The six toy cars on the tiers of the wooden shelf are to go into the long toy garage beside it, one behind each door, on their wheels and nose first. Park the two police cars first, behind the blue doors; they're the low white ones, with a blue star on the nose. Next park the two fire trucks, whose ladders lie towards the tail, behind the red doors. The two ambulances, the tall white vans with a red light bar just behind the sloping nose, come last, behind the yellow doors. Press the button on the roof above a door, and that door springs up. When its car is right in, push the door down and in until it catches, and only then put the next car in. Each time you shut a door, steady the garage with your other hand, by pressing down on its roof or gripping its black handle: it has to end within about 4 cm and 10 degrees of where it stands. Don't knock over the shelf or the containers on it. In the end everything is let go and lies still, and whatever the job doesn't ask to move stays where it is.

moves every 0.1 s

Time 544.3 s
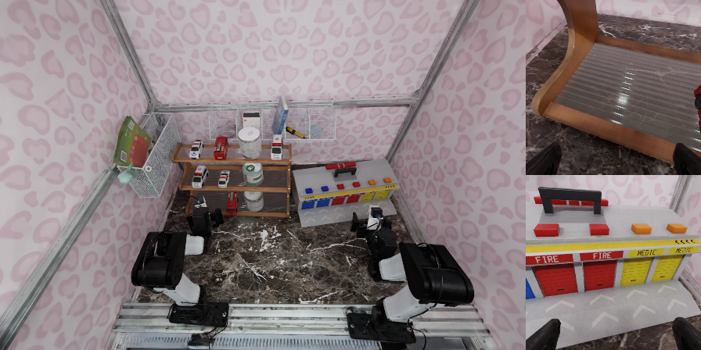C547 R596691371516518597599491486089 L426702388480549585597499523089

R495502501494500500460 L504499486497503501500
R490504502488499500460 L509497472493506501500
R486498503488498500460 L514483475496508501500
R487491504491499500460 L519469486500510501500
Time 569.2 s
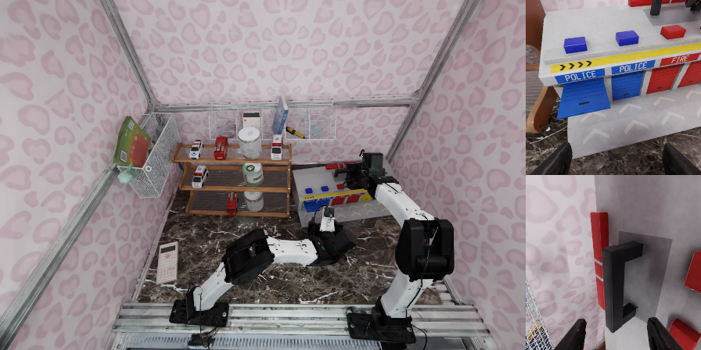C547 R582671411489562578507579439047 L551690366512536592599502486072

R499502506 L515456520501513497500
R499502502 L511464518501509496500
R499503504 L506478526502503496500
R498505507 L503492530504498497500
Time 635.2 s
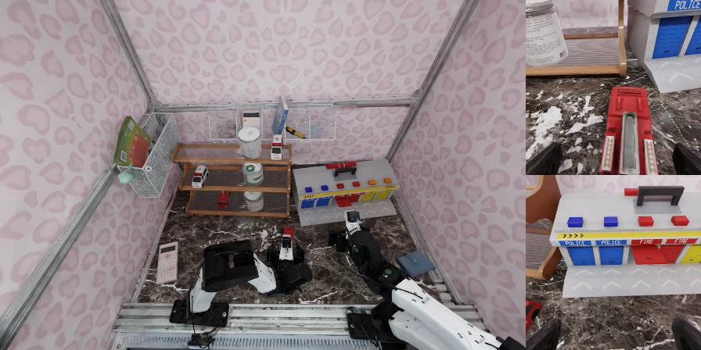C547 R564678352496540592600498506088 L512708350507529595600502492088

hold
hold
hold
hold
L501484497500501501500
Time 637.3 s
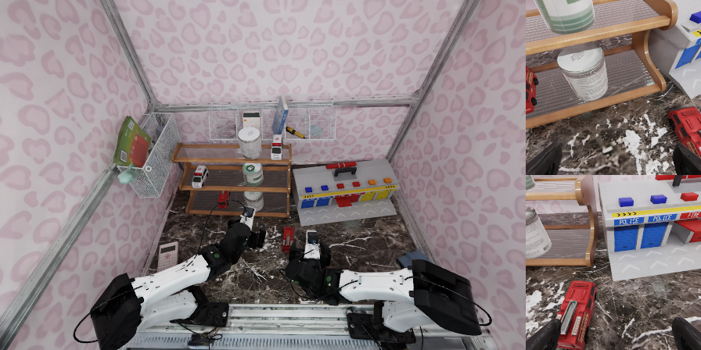C547 R531687342506535594600501493088 L481681359530547583593505464089

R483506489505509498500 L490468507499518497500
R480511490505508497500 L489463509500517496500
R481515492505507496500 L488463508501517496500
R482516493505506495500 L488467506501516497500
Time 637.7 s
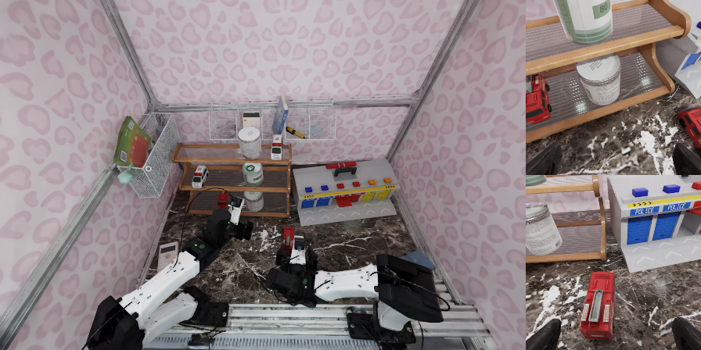C547 R519692340511533594599503488088 L471674365536551578590502457089

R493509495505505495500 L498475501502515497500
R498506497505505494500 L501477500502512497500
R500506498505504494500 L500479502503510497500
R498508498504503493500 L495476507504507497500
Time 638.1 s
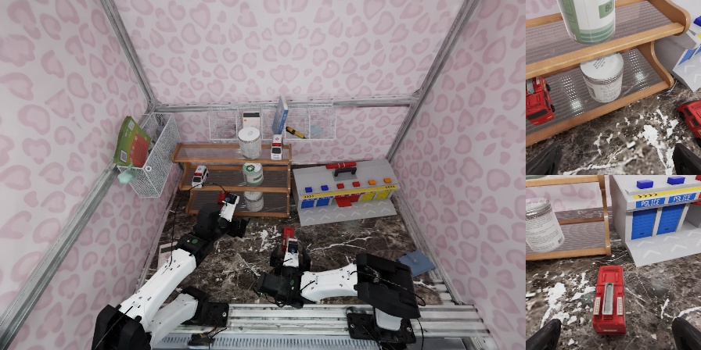C547 R515695339514533594599504484088 L467673366540553574588500452089

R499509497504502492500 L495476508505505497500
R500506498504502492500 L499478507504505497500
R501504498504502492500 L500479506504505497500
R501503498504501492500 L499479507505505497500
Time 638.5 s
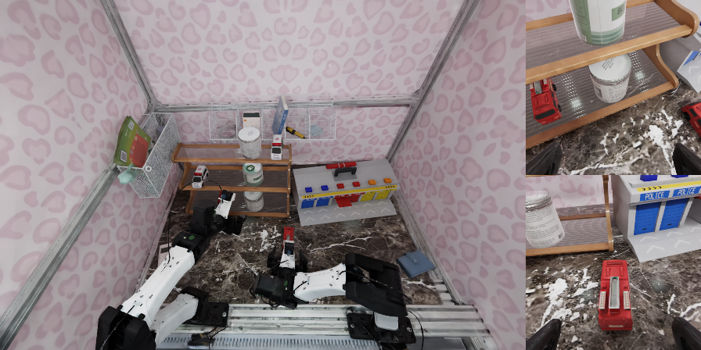C547 R513698339515533593599503483088 L464672368540555574588499452089

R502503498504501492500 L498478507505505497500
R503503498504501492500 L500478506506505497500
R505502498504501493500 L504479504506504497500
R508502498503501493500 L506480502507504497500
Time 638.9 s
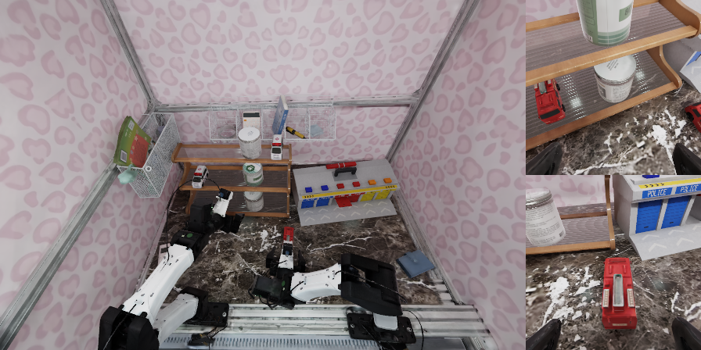C547 R512699339515533593598503483088 L463672368540555573588499453089

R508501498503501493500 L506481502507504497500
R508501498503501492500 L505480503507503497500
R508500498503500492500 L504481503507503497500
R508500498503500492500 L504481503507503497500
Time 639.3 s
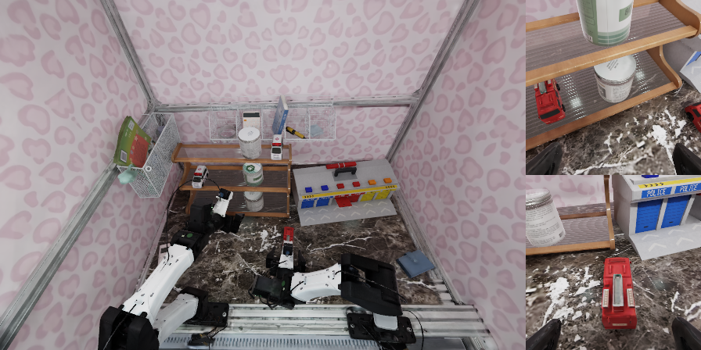C547 R512699339516533593598503482088 L463672368540555573588499453089

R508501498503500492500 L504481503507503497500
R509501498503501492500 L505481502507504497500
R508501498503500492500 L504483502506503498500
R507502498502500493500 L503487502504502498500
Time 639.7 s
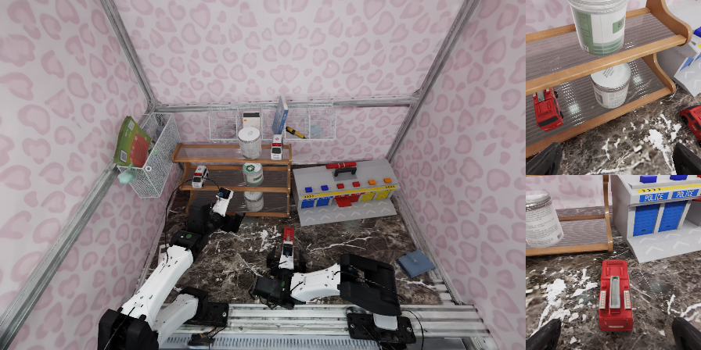C547 R513698339517530594598500482088 L464669368544551574587499450089

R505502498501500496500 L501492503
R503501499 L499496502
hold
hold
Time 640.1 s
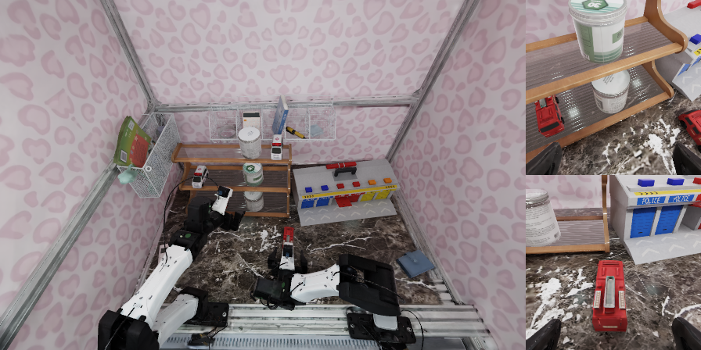C547 R514699339518529594598497482088 L464667369544549575586499449089

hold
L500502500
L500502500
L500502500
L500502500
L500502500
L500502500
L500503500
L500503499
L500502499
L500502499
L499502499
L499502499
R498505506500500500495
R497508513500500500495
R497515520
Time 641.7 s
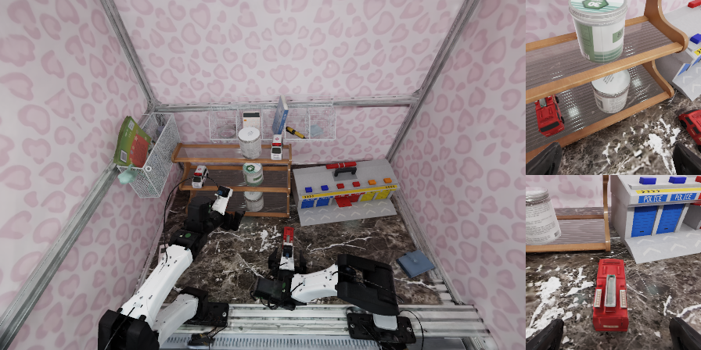C547 R514700339517529594598497483084 L464667369544549575586499450089

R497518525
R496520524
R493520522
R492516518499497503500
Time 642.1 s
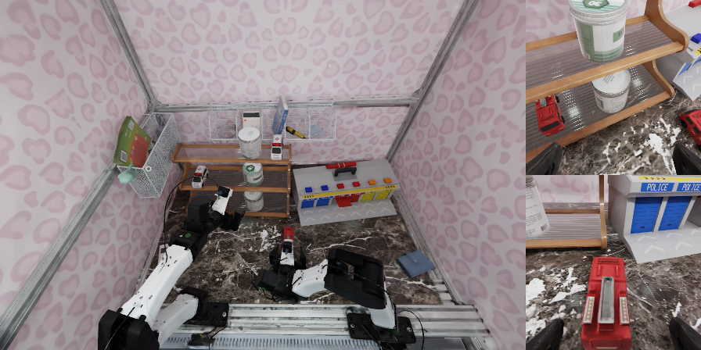C547 R516707346520528594598494481084 L464667369544549575586499450089

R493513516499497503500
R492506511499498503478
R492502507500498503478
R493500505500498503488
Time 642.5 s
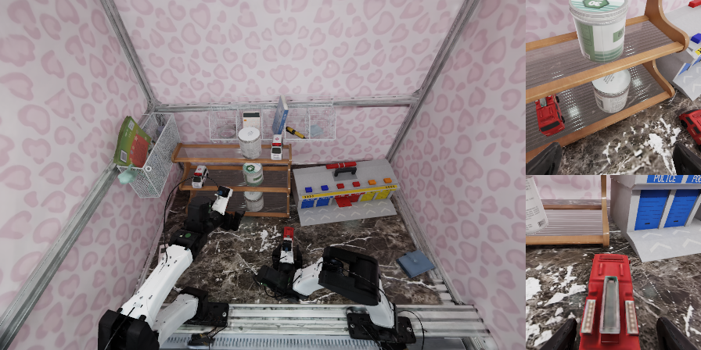C547 R516710349519528594598494482063 L464667369544549575586499450089

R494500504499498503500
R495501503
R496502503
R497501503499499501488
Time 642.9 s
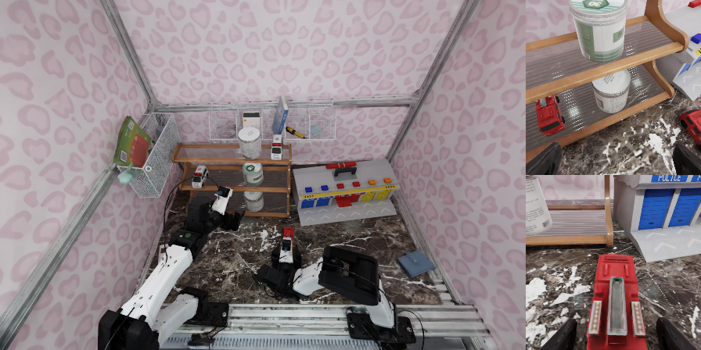C547 R514710349517529594599496483060 L464667369544549575586499450089

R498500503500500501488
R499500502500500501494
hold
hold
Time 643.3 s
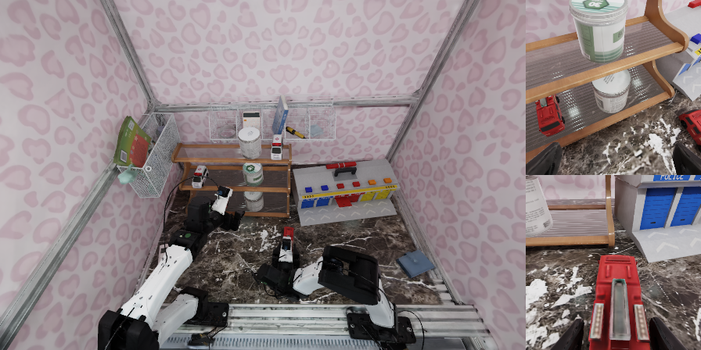C547 R514710350517529594599497484051 L464667369544549575586499450089

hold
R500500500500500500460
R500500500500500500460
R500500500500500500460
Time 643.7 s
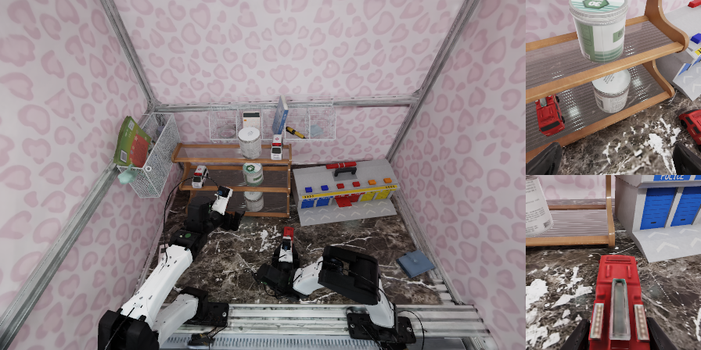C547 R514710350516529594599497484041 L464667369544549575586499450089

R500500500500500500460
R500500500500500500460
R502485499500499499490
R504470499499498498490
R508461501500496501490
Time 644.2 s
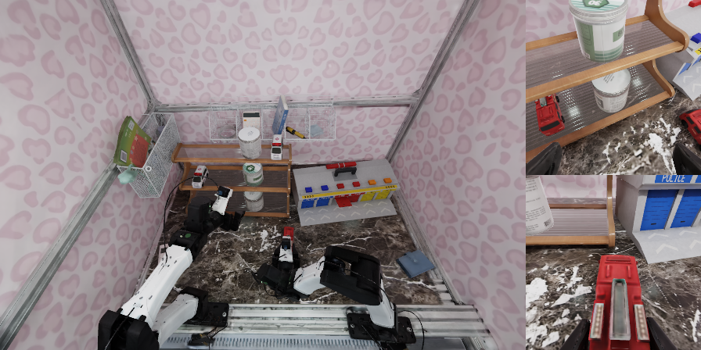C547 R514708349516530594599495485041 L464667369544549575586499450089

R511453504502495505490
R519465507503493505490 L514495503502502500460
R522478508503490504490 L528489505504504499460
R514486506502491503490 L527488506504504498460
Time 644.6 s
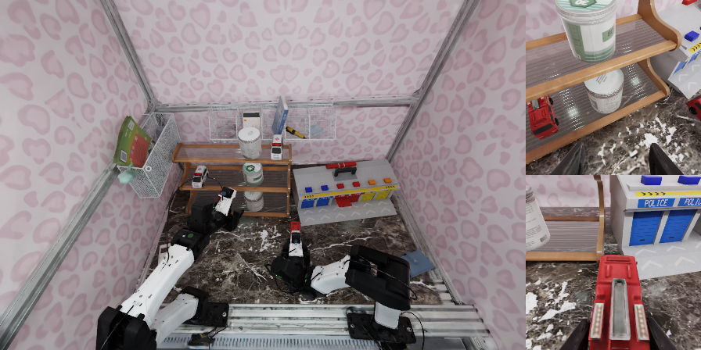C547 R523701351511531595599495490041 L469668368547550573584499446046

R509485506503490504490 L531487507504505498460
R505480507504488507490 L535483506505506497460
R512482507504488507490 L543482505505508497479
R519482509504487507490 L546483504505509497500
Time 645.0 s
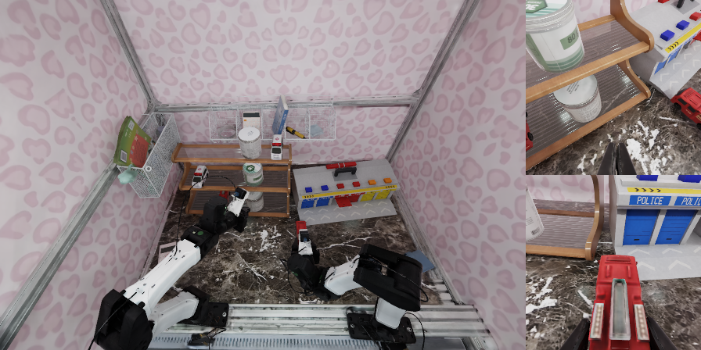C547 R530702352503532595600494499041 L480668367553550568579499439000

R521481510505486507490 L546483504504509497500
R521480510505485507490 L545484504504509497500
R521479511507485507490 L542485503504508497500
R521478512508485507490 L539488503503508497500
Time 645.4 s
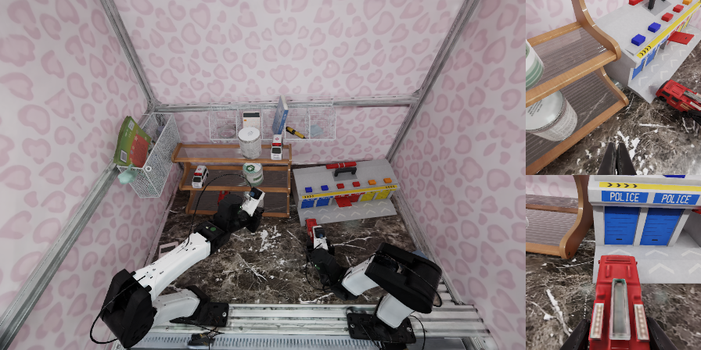C547 R543703355496534594600494507041 L493669365560551561572499430000

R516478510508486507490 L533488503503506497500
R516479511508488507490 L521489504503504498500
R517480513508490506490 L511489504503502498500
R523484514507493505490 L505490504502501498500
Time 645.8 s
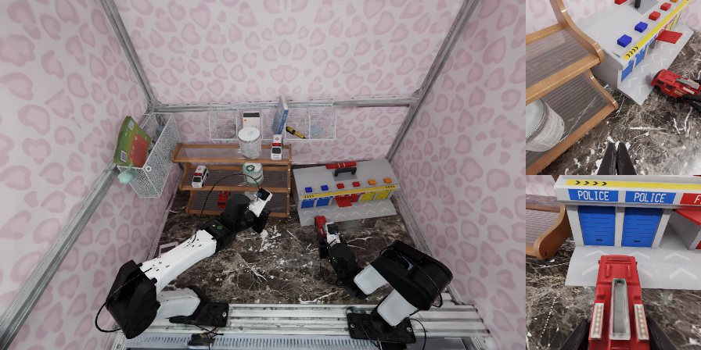C547 R555704359491534594599496511041 L498670365563552558569499427000

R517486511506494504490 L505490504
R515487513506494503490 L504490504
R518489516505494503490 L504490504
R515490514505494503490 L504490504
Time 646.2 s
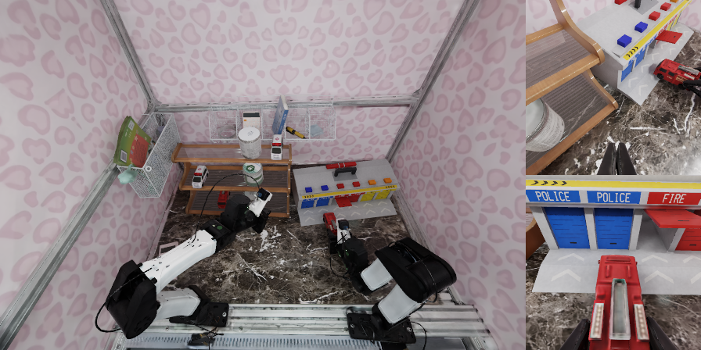C547 R566705363493535593600497509041 L498670365563552558569499427000

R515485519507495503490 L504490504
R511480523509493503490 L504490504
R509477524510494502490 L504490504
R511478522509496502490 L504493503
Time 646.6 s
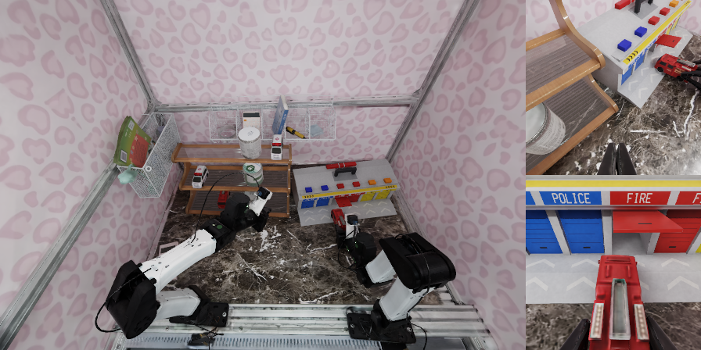C547 R574705368493534594600498508041 L498668365563550559569499427000

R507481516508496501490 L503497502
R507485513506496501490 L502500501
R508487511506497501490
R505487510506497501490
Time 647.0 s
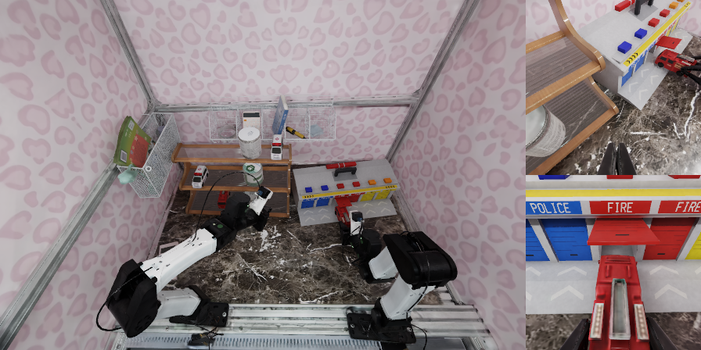C547 R578704370493534594600499507041 L499668366563550559569499427000

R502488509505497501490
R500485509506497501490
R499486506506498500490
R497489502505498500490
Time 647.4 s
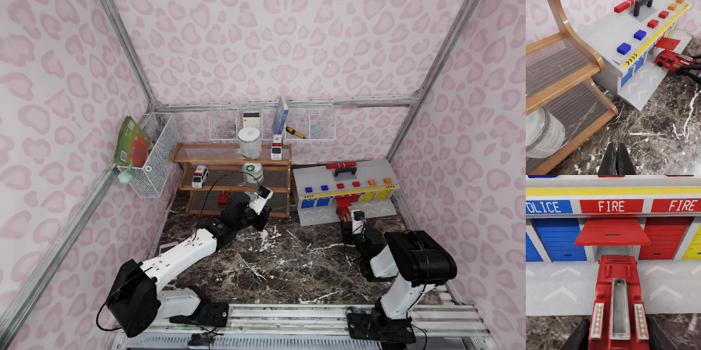C547 R580705371493534594600499507041 L499667366564549559568499427000

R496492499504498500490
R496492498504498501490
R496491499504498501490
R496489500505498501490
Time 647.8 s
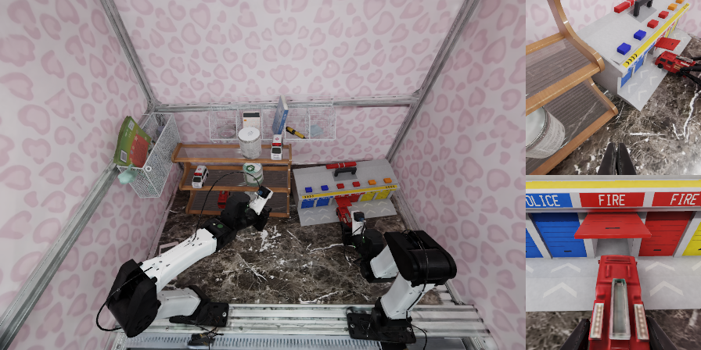C547 R580706370493535594600499507041 L499667366564549559568499427000

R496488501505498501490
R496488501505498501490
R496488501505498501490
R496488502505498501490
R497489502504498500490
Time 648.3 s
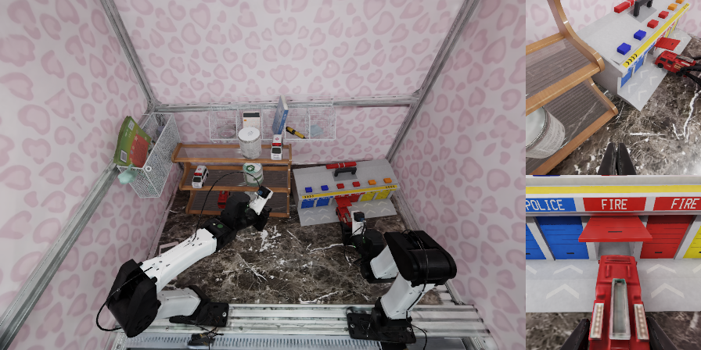C547 R579705370492533594600499509041 L499667366564549559568499427000

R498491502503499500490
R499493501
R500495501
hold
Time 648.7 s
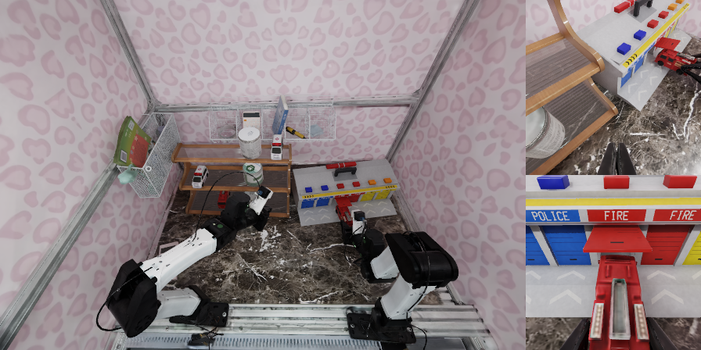C547 R579703371492531595600499509041 L499667366564549559568499427000

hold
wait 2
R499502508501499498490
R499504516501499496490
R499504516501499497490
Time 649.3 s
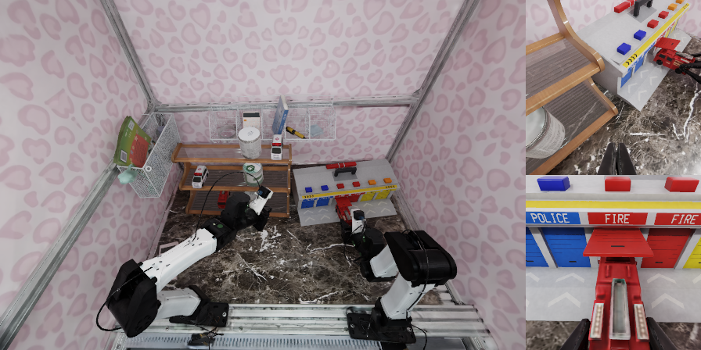C547 R579702373491530595600498510041 L499667366564549559568499427000

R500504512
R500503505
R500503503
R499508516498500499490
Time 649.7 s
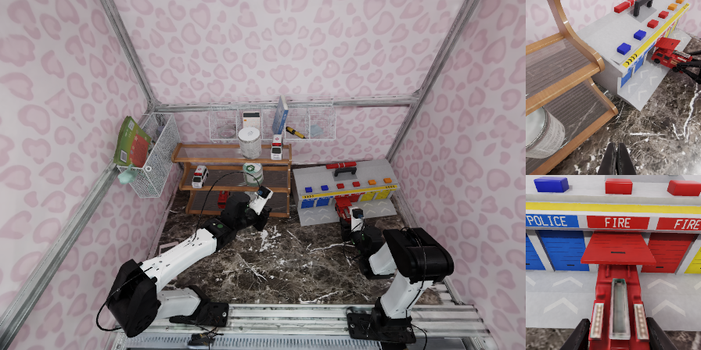C547 R579702374491529595599496510041 L499667366564549559568499427000

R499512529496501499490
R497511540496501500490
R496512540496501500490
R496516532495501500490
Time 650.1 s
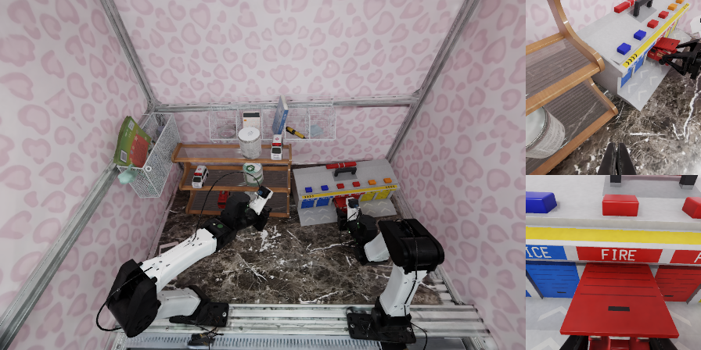C547 R578701386491527596599496511041 L499667366564549559568499427000

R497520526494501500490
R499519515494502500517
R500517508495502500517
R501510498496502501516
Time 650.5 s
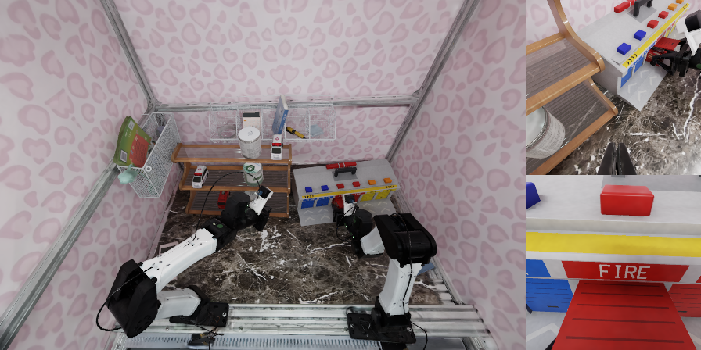C547 R577704392490529595599496511057 L499667366564549559568499427000

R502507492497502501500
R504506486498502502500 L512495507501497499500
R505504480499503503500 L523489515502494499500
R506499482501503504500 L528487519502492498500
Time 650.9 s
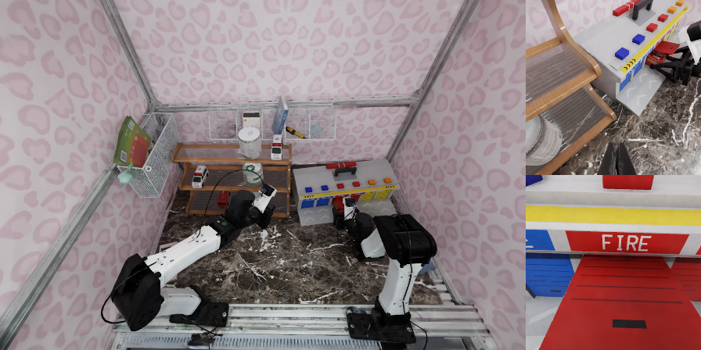C547 R577706388490531595599497511057 L504666368563549560569499427000

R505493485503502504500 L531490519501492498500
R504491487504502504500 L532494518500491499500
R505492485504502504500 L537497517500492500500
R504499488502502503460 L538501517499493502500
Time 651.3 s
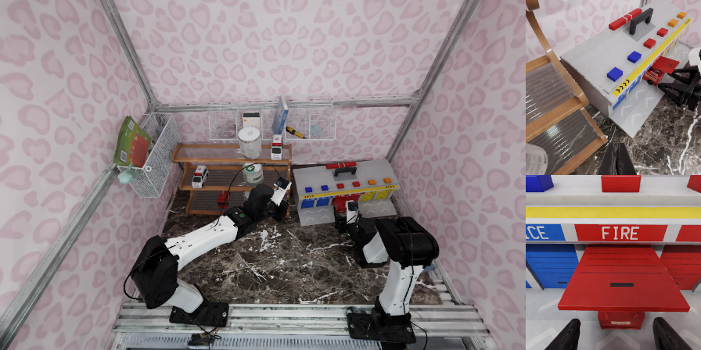C547 R578705384491528596599499510048 L517664373561549562571499430000

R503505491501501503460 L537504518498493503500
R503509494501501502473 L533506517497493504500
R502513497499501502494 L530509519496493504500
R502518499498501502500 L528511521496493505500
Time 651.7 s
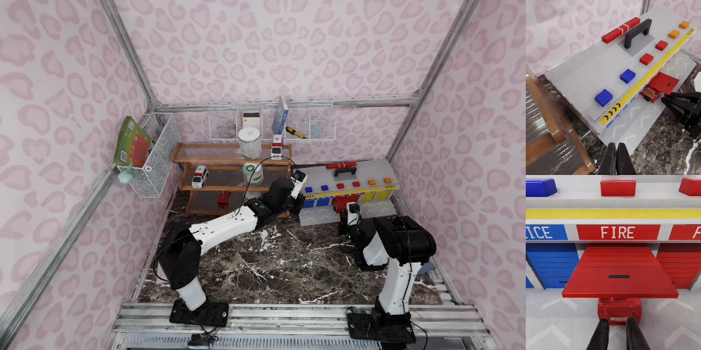C547 R578705383491525596600499510012 L529663378559549564573499432000

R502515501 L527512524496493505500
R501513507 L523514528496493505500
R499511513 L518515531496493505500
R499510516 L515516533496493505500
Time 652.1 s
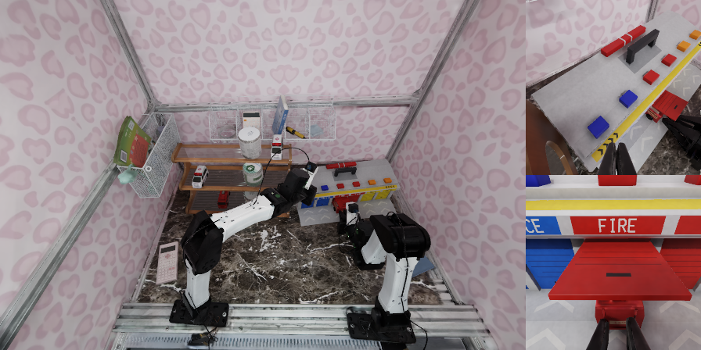C547 R578707385491524597600499510012 L540663387556551565576499435000

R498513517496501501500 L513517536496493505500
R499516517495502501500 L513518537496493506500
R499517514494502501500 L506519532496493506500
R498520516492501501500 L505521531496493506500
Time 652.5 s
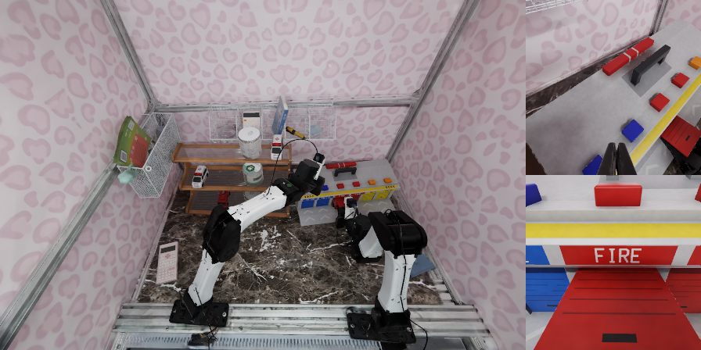C547 R577705392490521597599499510012 L549664399553552567579499438000

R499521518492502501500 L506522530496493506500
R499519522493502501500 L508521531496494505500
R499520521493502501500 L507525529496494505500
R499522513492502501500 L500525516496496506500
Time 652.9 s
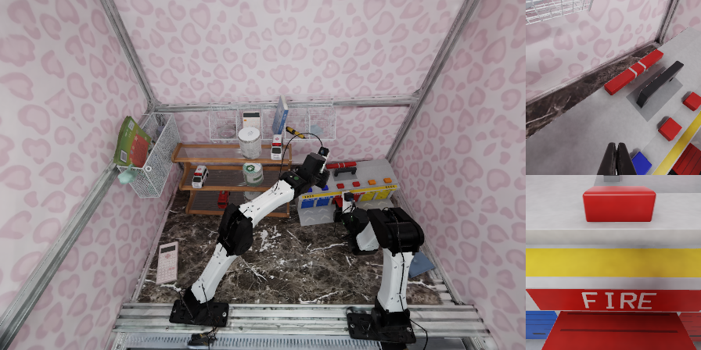C547 R577705399490521597599500510012 L555665408552551569581498441000

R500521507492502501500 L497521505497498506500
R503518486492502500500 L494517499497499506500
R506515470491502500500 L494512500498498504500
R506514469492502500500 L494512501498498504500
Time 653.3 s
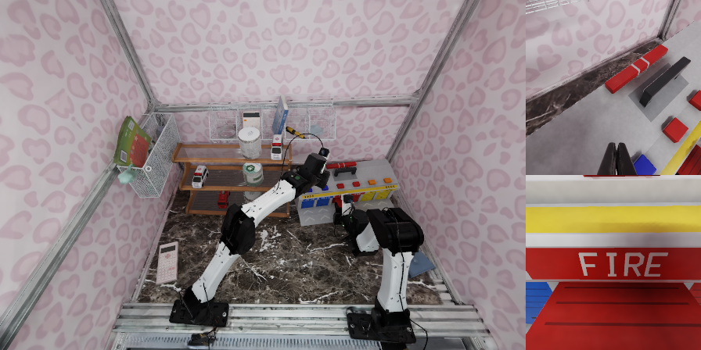C547 R577709397490526596599500510012 L555667409551553568581499441000

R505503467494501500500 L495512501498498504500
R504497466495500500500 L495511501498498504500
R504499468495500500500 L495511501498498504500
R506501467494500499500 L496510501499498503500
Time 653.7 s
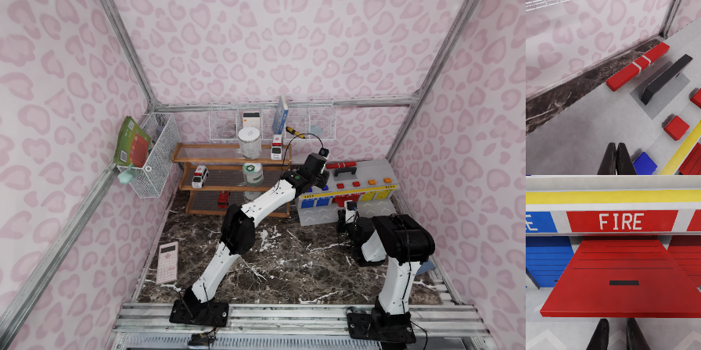C547 R577708386490530595599500510012 L555667408550554568581499441000

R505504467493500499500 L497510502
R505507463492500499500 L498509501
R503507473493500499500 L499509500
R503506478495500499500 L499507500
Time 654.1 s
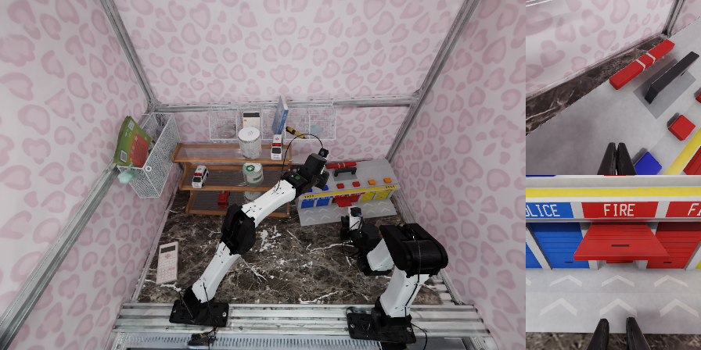C547 R578706376490533594599500510012 L554669409548555568582500443000

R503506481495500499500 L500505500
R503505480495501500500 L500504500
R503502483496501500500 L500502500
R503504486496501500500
